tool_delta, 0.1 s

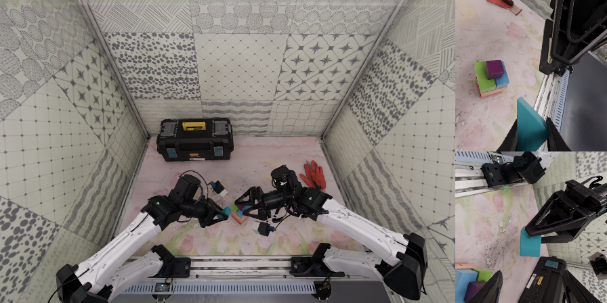R 57 646 267, -89 46 -5, -46 -85 25, 64. L -14 673 250, 82 57 3, 35 -45 -82, 27. Camera 903, 0 78 63, 100 -1 0

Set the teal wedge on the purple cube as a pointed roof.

R501502505499503500501 L507499500501505503495
